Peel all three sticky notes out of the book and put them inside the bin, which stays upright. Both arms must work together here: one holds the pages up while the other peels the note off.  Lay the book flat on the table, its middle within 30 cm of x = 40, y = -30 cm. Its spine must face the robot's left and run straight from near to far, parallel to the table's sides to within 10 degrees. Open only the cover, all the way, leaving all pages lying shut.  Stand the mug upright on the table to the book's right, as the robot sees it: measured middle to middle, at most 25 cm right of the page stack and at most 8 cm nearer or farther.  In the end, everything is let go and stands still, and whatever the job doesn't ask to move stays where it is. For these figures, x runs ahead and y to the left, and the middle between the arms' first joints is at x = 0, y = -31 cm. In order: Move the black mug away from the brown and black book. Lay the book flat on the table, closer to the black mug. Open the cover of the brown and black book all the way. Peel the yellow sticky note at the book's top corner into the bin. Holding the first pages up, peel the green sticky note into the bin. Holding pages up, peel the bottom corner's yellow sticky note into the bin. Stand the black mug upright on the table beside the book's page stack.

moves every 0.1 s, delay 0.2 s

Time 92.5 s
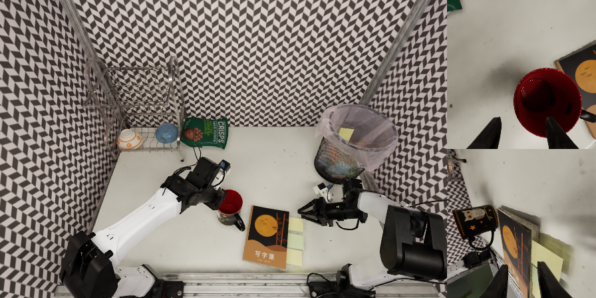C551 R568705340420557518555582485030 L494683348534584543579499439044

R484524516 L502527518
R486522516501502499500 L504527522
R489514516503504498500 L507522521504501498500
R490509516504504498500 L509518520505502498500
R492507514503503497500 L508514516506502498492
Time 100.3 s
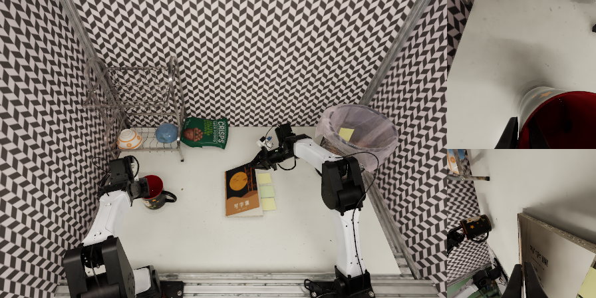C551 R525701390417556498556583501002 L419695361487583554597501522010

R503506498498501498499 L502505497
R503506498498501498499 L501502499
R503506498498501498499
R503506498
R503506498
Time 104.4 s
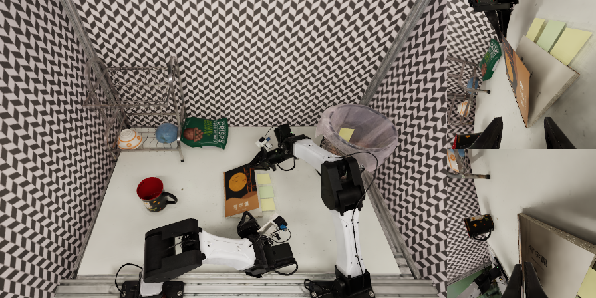C551 R524702390417555497555583501002 L522699334497539592549581467042

R503505499498501498499 L511500508506500504500
R503505498498501498499 L506499506505499503500
R503505499498501498499 L500499504505499503500
R503505499498501498499 L499500503504498503500
R503505498498501498499 L499500503504498503500
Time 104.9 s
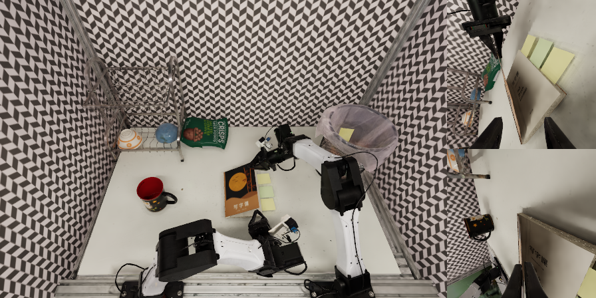C551 R524702390417555497555583501002 L530700335500536593544584468042

R503505499498501498499 L498500503504498503500
R503505499498501498499 L498501502504498503500
R503505499498501498499 L498501501502499502500
R503504499
R503505499498501498499
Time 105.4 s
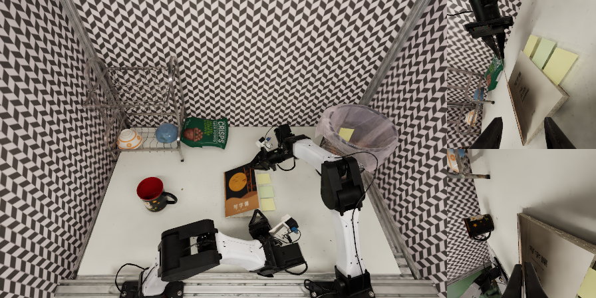C551 R524702390417555497555583501002 L530700336498533594543586471042

R503505498498501498499
R503505499498501498499
R503505499498501498499
R503505499 L498500507
R503505499498501498499 L497500515500499500500
R503505499498501498499 L496500521
R503505499498501498499 L495501522500499500500
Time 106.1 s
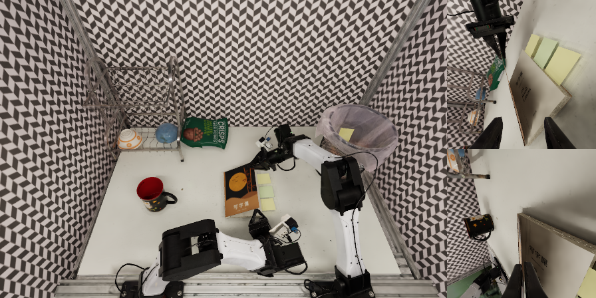C551 R524702390417555497555583501002 L530700337497532595543586473042

R503505499498501498499 L496502520499500500500
R503505498498501498499 L498502519499500499500
R503505499 L500503512
R503505498498501498499 L501504506498502499500
R503505499498501498529 L503506500497503499500
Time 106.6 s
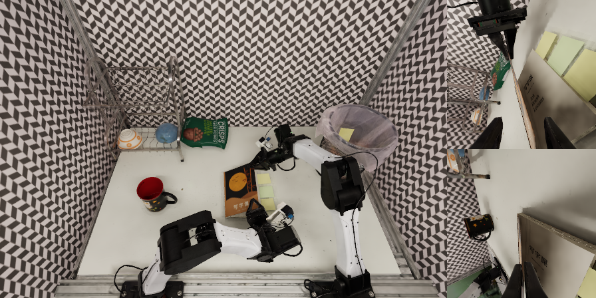C551 R524702390417555497555583501002 L527699347491530595543587477042

R503505499498501498529 L503507498497504499500
R500498500500500501519 L502506498497503499500
R497483506504500505500 L501505498498503499500
R496477508506499507500 L502503498498502498500
R496477508505499507500 L502502499498502498500
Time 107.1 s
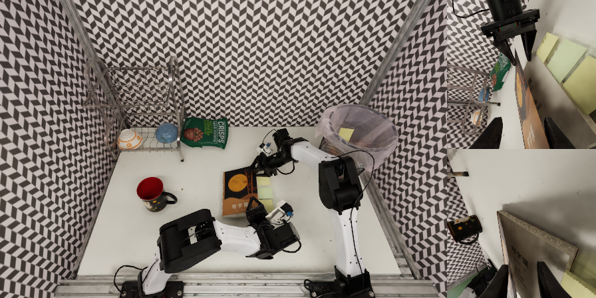C551 R526709387422562495562578495030 L527699348492530595542587476042

R501475507505500506500 L502500499
R506473508505500505500
R512470507509505503506
R518466509514510502506
R518468508517514502500 L499498499
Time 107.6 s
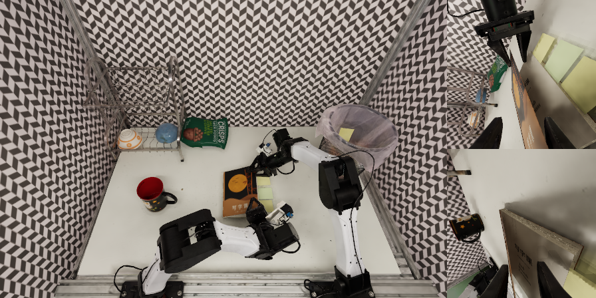C551 R526708387421561494561579495031 L528700348494532595543586474042

R513474513518515502500 L499497499
R508483516518516502500 L496493499500499496490
R507488517518517502500 L493490499499497492490
R509488516519519502500 L483483499497494484491
R510484517521520502500 L474478500496491477500
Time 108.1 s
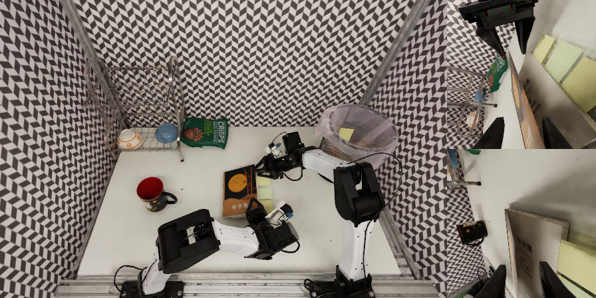C551 R531703384421561512561579496035 L527699347495532594545585473036

R516484516519519504506 L465477501498483469500
R521487515516516507506 L462481501500477464500
R529490513514515510510 L461490499502472461495
R537493510513515512507 L458494498503468460495
R538497510512511512508 L471497499503475467492
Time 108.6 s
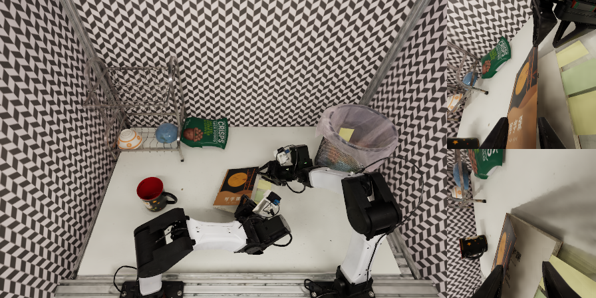C551 R537705382424554535556583496044 L517691347492539592577561481028

R531494511513506512505 L486498500503483476494
R516496513513498510500 L497499500503491486491
R508509510510493507500 L501500501502495492493
R502514505507493504500 L501501501502497496483
R500510505507494503500 L500501501501498498487
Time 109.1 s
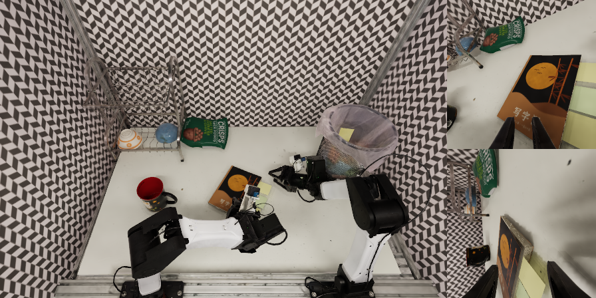C551 R549710383423545546548588494052 L511691347485542590593537499015

R500505506507497502500 L500502501
R501510506505498501500 L499503501
R503510505503500500500 L499503501
R504510504 L499503501
R504511504 L498503500
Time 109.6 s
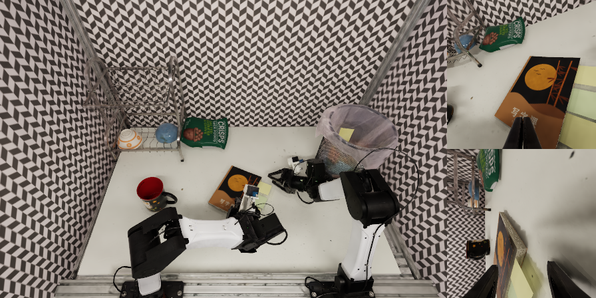C551 R548713383418539543544590502052 L511691347485541590594534500000

R505511504 L498504500
R505511503 L498504500
R505510502499502498500 L498504500
R505510502498503498500 L498503500
R505510501497503498500 L498503500
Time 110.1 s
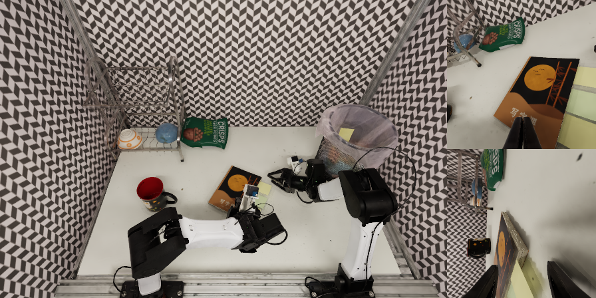C551 R548713384417537542543590505052 L511691347485541590595532501000

R505510501497503498500 L498503500500500503500
R505510500496503498500 L498503501
R505510500496503498500 L499502501
R505510500496503498500
R505510500496503498500
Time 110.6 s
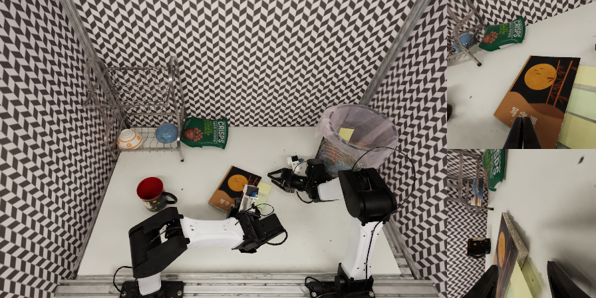C551 R548713384417536543543590507052 L511692347485542590594533501000

R505510500496503498500
R505510500496503498500
R505507500496503498500 L501500498501502504514
R505503500496503498500 L504501496501503507507
R505494500496503498500 L511503490501508515511
R504484499496503498500 L516505486501513522505
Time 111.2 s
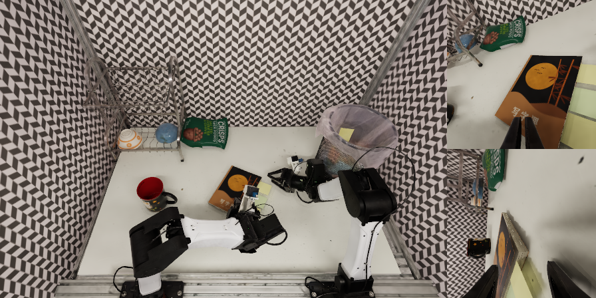C551 R548713384417536543543590507052 L510692347483541590593537501010

R500479497491505496493 L522504480501518529517
R495476494487507495493 L525504478501520532513
R489473494485507496487 L525505479501521535519
R483470495485507497491 L525506479501521536513
R482471495486506498490 L526505483501519532514
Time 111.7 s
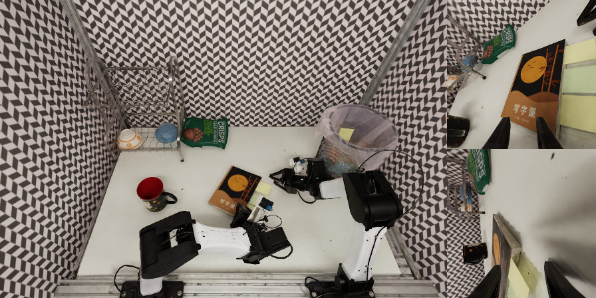C551 R550714383423547543548587491044 L516696341488536592577563485029

R485474495487506499495 L527505487502516527508
R489475497491505500495 L527504495501511517500
R491475499495503501500 L528501500501506508500
R491473501 L527496502501503500500
R491471502503500504500 L523494502501502497500
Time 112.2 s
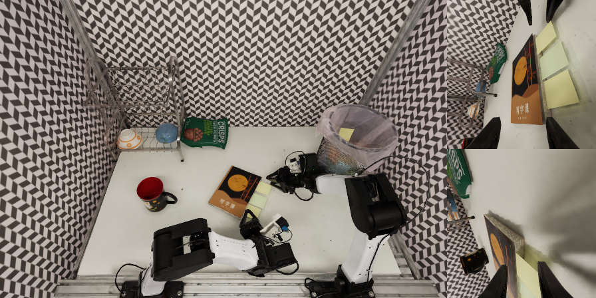C551 R546713380430561537553579469031 L523701336494533594543586472046

R490471502505499504500 L515494500501501497500
R490471503506498505500 L511494500501501497500
R489471503506498505500 L510494499501501496500
R489471503506498505500 L509494499501501496500
R490473503506498504500 L509494499501501496500
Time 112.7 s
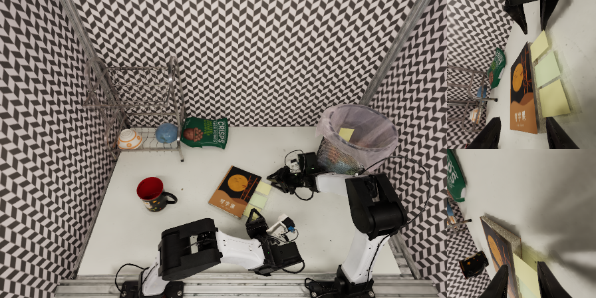C551 R546713380432564536553577465030 L527701337495532594540587472046

R493480503505498504500 L508494499501500496500
R496489503503499503500 L507495499500500496500
R498496502 L506496499500500497500
R499498502 L503499498
R500499502
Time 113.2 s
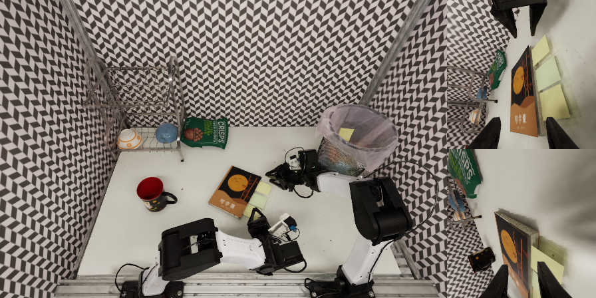C551 R544706380429560538551580469030 L529700337496532595542587473046

hold
hold
hold
hold
hold
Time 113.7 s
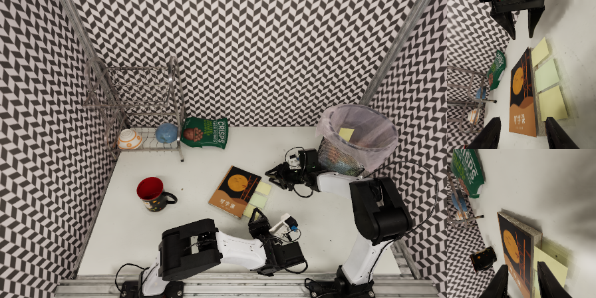C551 R544705381428558538550581470030 L529700337496532595543586473046

hold
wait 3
R498512503
R495523506
R490529508
R487532507
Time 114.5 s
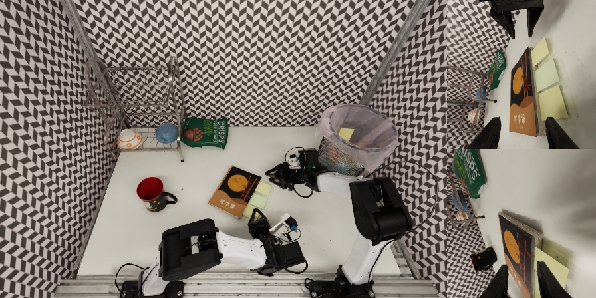C551 R544706381428558539550582471030 L529700337496532595543586473046

R486523507
R488514510
R490510509
R492509507
R493506505
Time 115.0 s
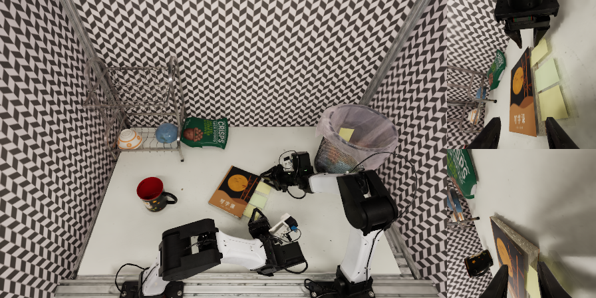C551 R539713384427557538550582471030 L529700337496532595543586473046

R494505504
R495505504498502498500
R496505503498502498500
R496505502497502498500
R496505502497501498500
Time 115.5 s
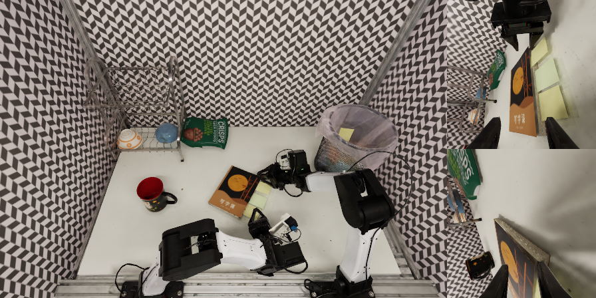C551 R536712386427557539549582472030 L529700337496532595543586473046

R496504502497501498500
R496503502497501498500
R496503502497501498500
R496502501497501498500
R495498502497501498500
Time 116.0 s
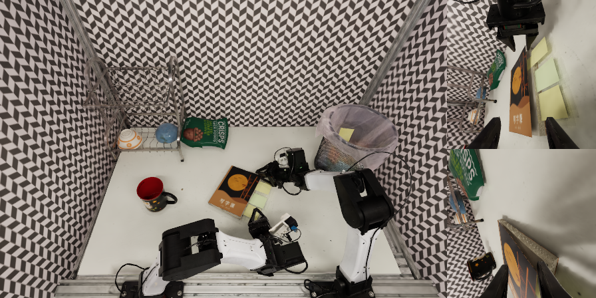C551 R535710387428557539550582472030 L529700337496532595543586473046

R494494502497501498500
R490488504497501498492
R488483505498501499492
R488480506498502499492
R490479505498502499495
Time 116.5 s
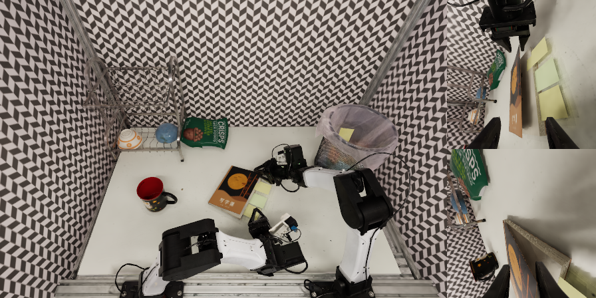C551 R532707388428557538550582472024 L529700337496532595543586473046

R491485504498502498500
R491489504
R494495502499502498495
R498499500499502498495
R501501500498502499494
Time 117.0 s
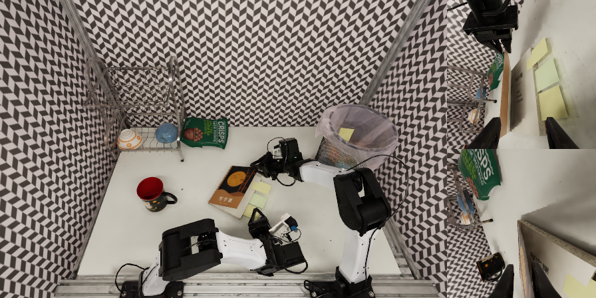C551 R528701391428558538550582471017 L529700337496532595543586473046

R501500500
R501500500499501499488
R501500500499501499490
hold
hold
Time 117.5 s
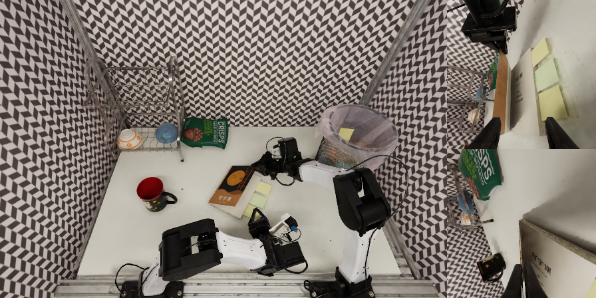C551 R528701391428558538550581471002 L529700337496532595543586473046

hold
hold
hold
hold
hold
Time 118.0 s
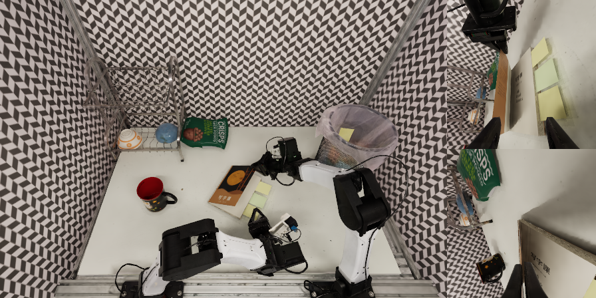C551 R528701391429559539551581470002 L529700337496532595543586473046

R499502502500492500499
R497504504500484500499
R495505505500477501499
R495510503499472501499
R498513498499472501499
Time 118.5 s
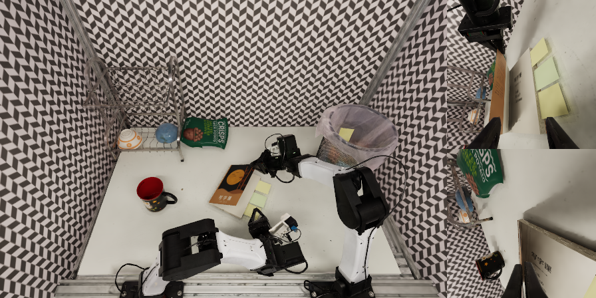C551 R526700392427559534553581474002 L529700337496532595543586473046

R498512493499472501499
R497511489499473502499
R497511487498474502499
R499511487498480502499
R501512487497487503499
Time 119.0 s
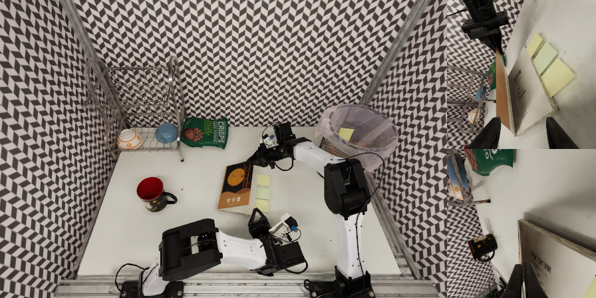C551 R523700396421560512559580491002 L529700337496532595543586473046

R503512488496492503499
R503511492497495503499
R502510496497496504499
R502509498498497504499
R502509498498497504499
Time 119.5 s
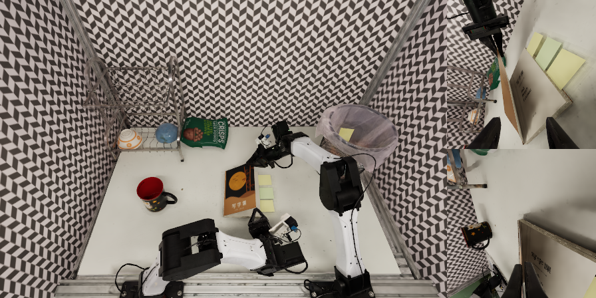C551 R523700393421561502561579498002 L529700337496532595543586473046

R502508499498498503499
R501505499
R500504499
R500503498
R500503498
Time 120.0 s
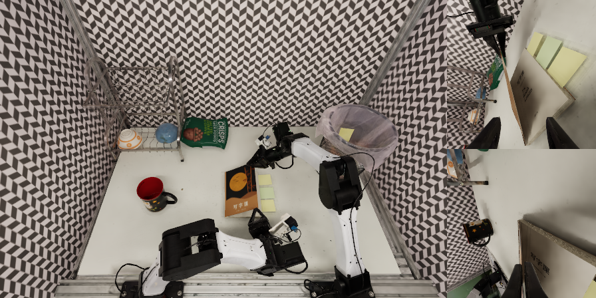C551 R523702393418557499557582499002 L529700337496532595543586473046

R500503498
R500503499
R500503498
R500503499
R500503499
R500503499
R500503499
R500502499
R500502499
R500502500
R500502500
R500502500
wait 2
R501502500 L495501507505494497500
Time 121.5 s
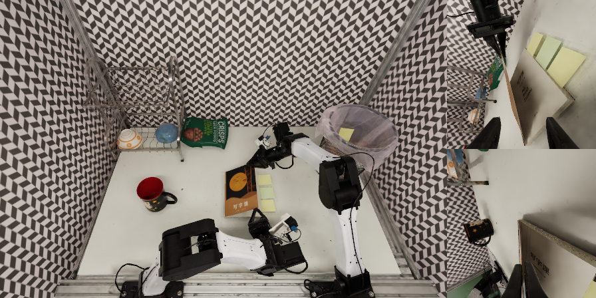C551 R523702393418557499557582499002 L529700337496532595543586473046

R501502500 L490502514510488494500
L486502517514484493495
L482500519516482493495
R501502500 L481496518514485494493
R501502500 L482493516512488495495
L483492514509493498491
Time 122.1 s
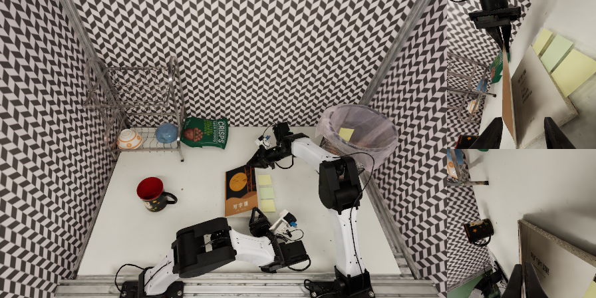C551 R523702393418557499557582499002 L529703341486525596551585486041

L487493514507496500493
L490495510506498501480
L492493506505498501483
L495490503504499500491
L497493502
